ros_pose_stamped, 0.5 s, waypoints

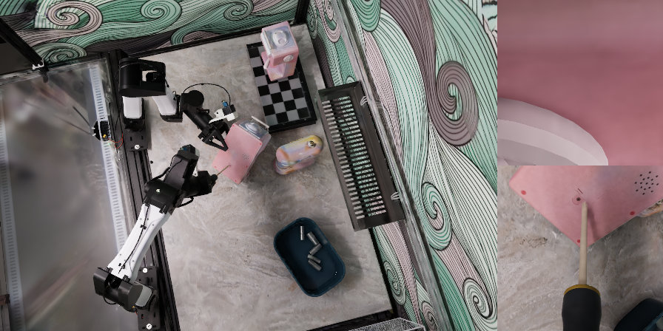R 255 16 225, 46 21 -86, 88 -2 47, 25. L 322 158 110, 61 -78 -13, -43 -46 77, 46. Camera 343 -236 1417, 3 23 -97, 99 -13 0
right_pose: {position: {x: 0.2547, y: 0.0158, z: 0.2249}, orientation: {x: 0.670, y: 0.694, z: 0.245, w: 0.096}}
right_gripper: {position: 0.0247}
left_pose: {position: {x: 0.3222, y: 0.1576, z: 0.1097}, orientation: {x: 0.752, y: -0.008, z: 0.408, w: 0.518}}
left_gripper: {position: 0.0463}

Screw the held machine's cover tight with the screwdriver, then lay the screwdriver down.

right_pose: {position: {x: 0.2572, y: 0.0212, z: 0.2160}, orientation: {x: 0.674, y: 0.696, z: 0.226, w: 0.105}}
right_gripper: {position: 0.0000}
left_pose: {position: {x: 0.3158, y: 0.1556, z: 0.1069}, orientation: {x: 0.756, y: -0.013, z: 0.398, w: 0.519}}
left_gripper: {position: 0.0010}
